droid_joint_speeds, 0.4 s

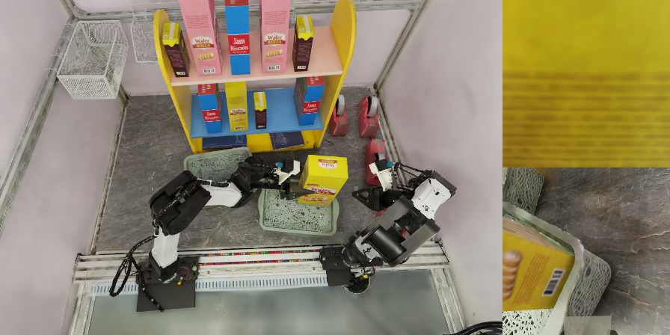R joints -55 75 47 -88 -48 -78, 169 -328 146, 45 66 -60, 34 -75 -57, 22. L joints -54 112 56 60 45 -1, 199 -168 200, -15 -99 4, -99 15 0, 57. Camera -155 24 992, 47 -2 -88, -7 -100 -2

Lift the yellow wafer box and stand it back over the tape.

[0.41, -0.15, 0.11, 0.07, 0.16, 0.16, 0.82, 0.00, -0.11, 0.02, -0.12, 0.00, 0.00, 0.47]
